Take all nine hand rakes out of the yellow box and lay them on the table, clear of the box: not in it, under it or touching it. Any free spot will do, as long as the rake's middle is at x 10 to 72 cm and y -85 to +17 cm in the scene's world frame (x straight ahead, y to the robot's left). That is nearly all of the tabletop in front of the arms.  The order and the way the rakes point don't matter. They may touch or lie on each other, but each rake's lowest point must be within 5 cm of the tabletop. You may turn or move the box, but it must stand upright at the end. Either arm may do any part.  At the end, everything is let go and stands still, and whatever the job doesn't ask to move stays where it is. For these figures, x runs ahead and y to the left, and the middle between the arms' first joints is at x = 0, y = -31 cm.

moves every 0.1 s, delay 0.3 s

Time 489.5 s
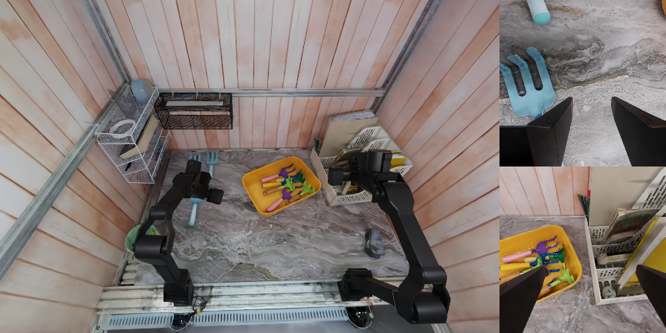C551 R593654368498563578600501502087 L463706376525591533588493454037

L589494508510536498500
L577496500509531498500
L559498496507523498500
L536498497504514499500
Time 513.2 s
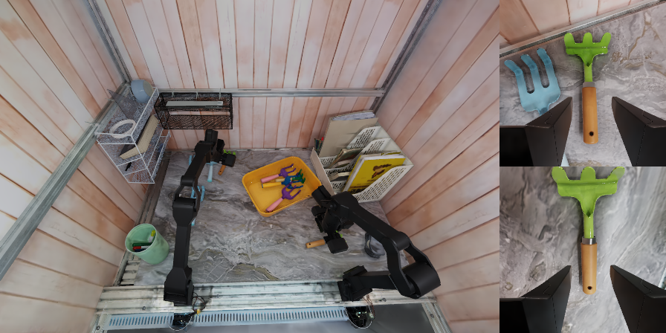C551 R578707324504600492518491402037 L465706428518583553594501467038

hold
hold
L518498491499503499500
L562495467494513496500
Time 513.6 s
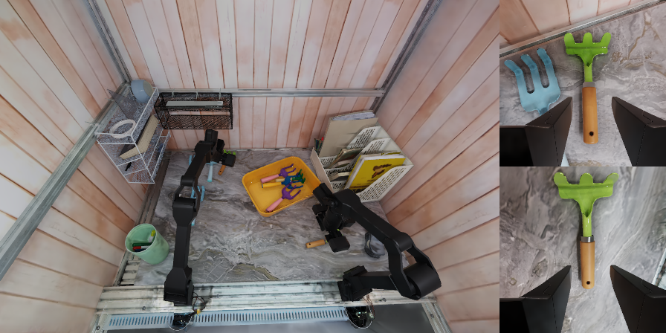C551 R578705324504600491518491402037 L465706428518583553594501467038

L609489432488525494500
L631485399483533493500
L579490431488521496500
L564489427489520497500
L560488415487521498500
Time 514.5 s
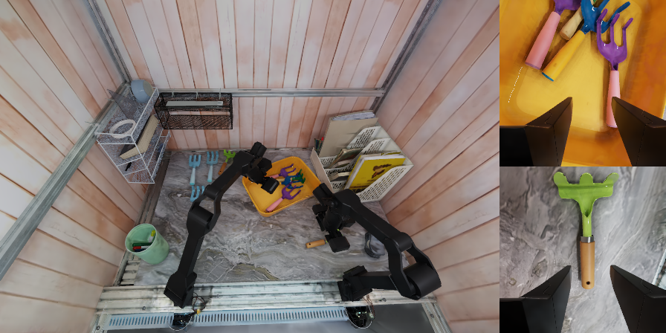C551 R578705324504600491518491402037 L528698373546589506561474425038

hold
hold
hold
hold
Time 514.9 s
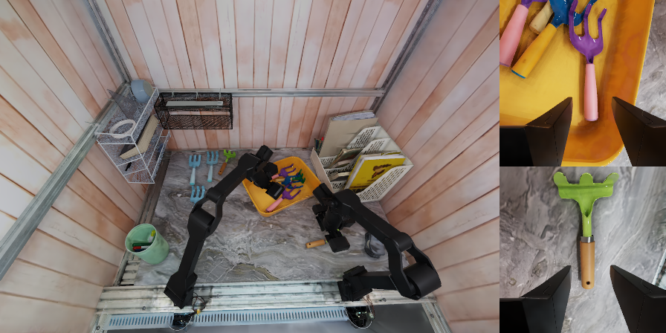C551 R578705324504600491518491402037 L527698373545589507562475426038

L508515502
L525550506
L536577504499499501500
L530570499
L513532499
L503506501
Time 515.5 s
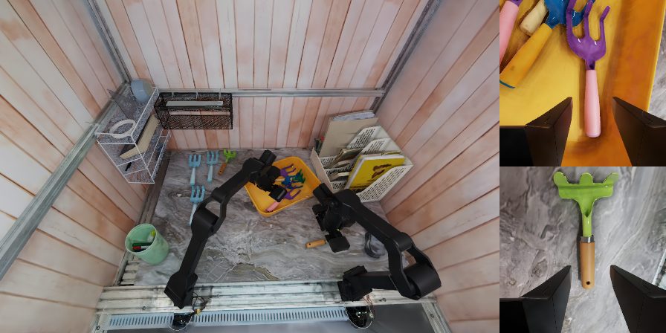C551 R578705324504600491518491402037 L535715374544589507562475426038

hold
hold
hold
hold
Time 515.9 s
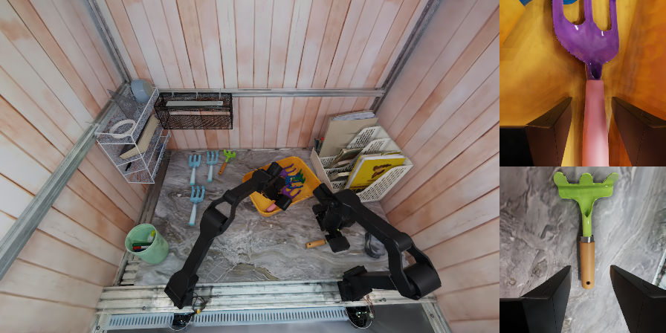C551 R578705324504600491518491402037 L538723373544590506563475427038

hold
L500500500500500500463
L500499500500500500463
L501499500500501500478
L500498500500500500485
L500500500500500500485
L501500499500500500485
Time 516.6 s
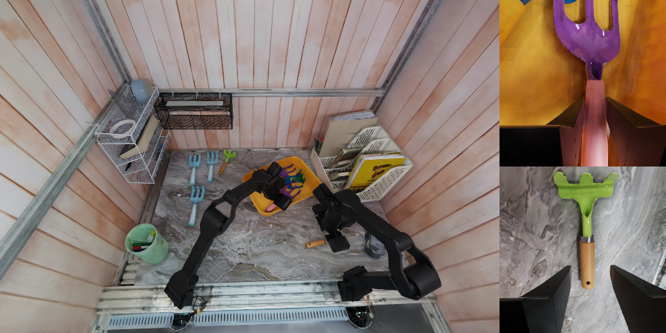C551 R578705324504600491518491402037 L538723374544590506563475426016

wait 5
L498494501
L496478501
L493459501
L490447500
L489451496
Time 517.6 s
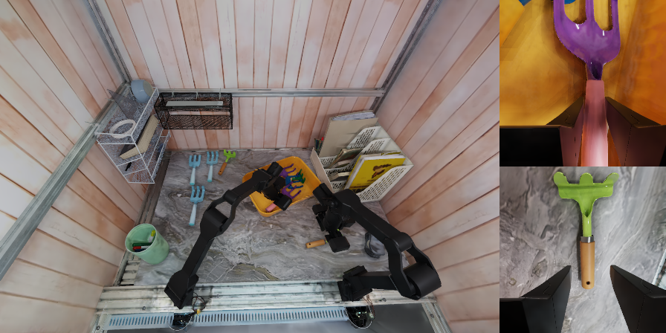C551 R578705324504600491518491402037 L537720373543590506563475427016

L491466497
L497486498
L500497499
hold
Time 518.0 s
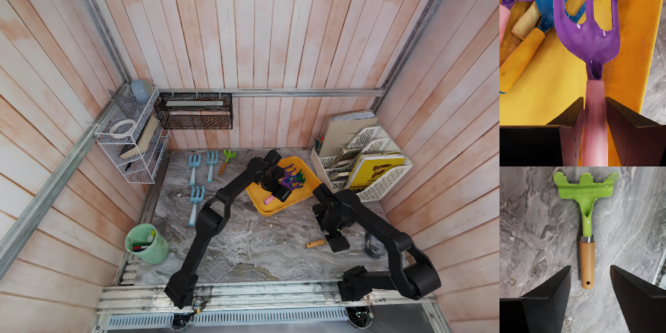C551 R578705324504600491518491402037 L533701373544590507563475427016

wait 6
L494500504500498500490
L477499513500494501490
L452496525501488501490
L427495533502482502490
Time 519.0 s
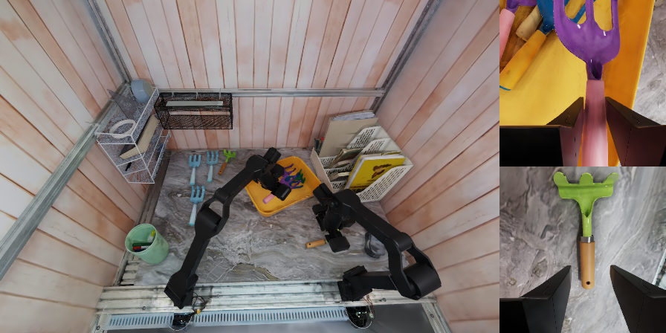C551 R578705324504600491518491402037 L533701373544590506563475427016

L407495533503478503490
L392495526502475504490
L381498516502472504490
L379501501502471505490
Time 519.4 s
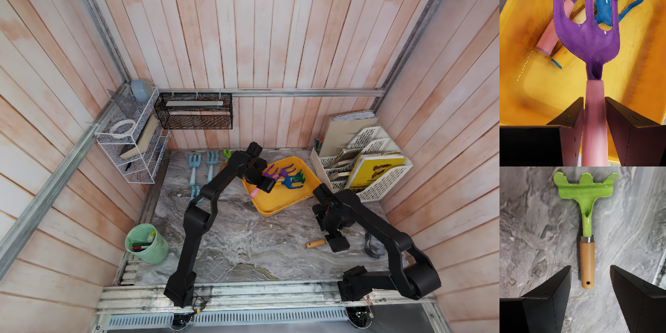C551 R578705324504600491518491402037 L506699384539591518578478442016

L381502487502470505490
L390504474501471505490
L402507465500473504490
L418509460500476504490
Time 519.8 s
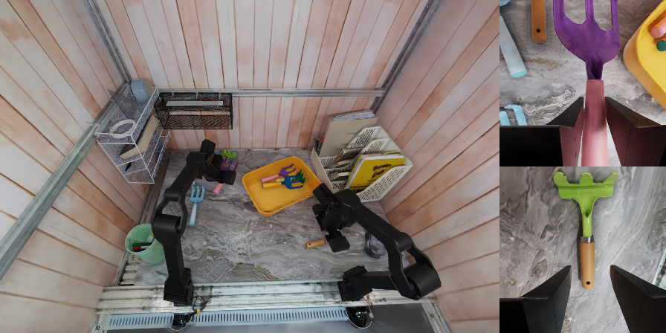C551 R578705324504600491518491402037 L458698386522592533596485477016

L437509461500480503490
L456507469500485503490
L475505481500491502490
L491501493500496501490
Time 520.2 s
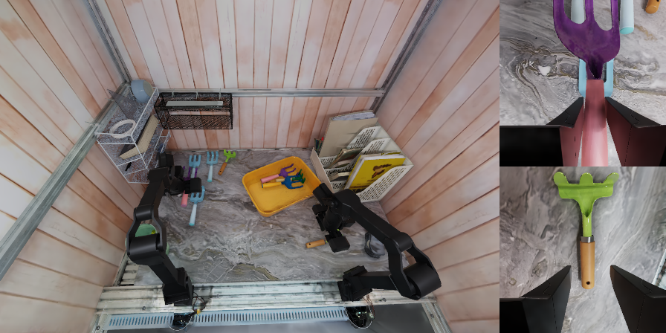C551 R578705324504600491518491402037 L424700370505592538599490511016

L498500498
L500499500
hold
hold
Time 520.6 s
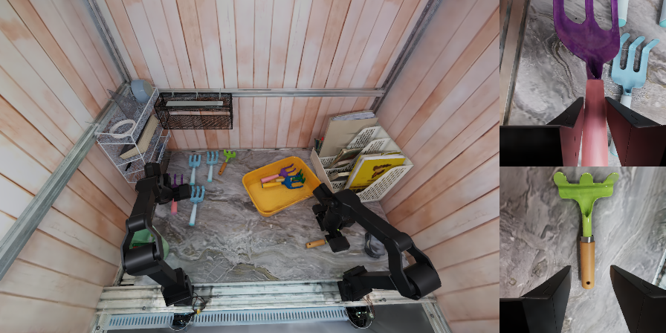C551 R578705324504600491518491402037 L418701365501593538598492519016

hold
L499506501
L499522504
L499541504
L499551501
L500546498
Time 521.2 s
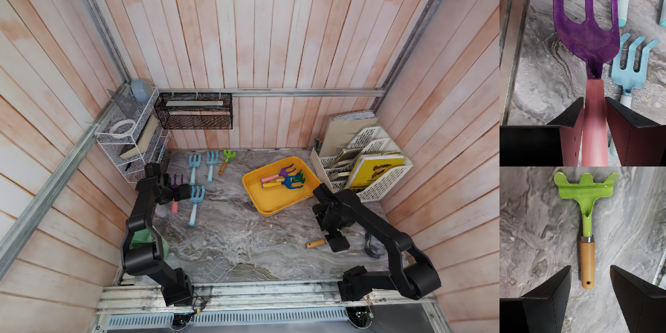C551 R578705324504600491518491402037 L417704366500592538598492519016

L500531497
L501513498
L500502500
hold
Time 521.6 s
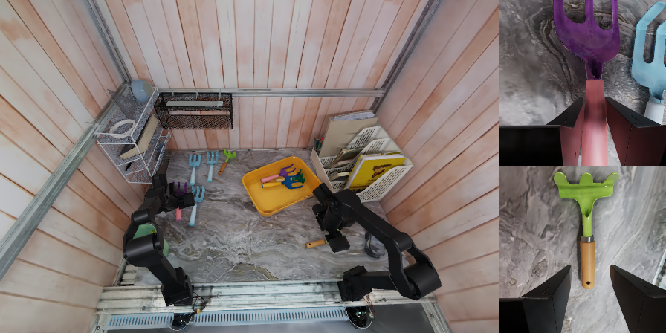C551 R578705324504600491518491402037 L417722365500593538598492519016

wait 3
L500500500500500500522
L499499500500500500522
L501494500500500500520
L502488500
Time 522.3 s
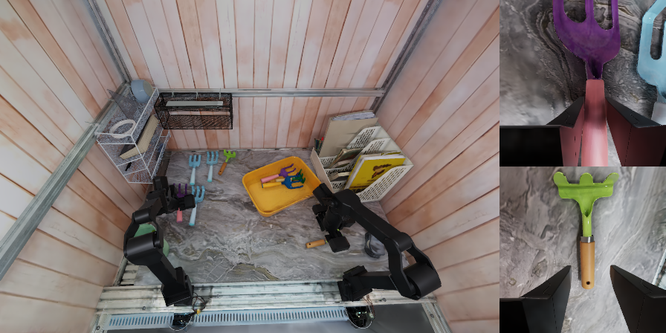C551 R578705324504600491518491402037 L417722365500592538598492519017

L502485500
L502484501
L501485501
L502485501
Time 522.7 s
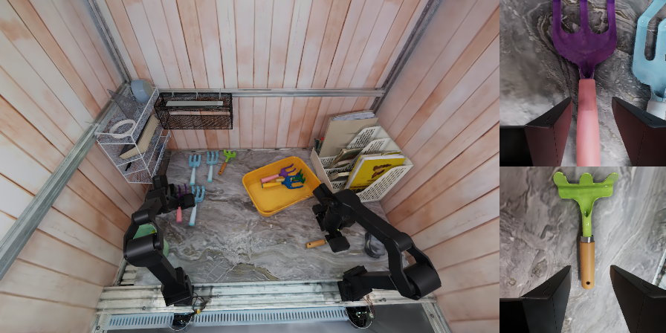C551 R578705324504600491518491402037 L418719365501592538598492519038

L502485501
L502487500
L501492500
L500497499
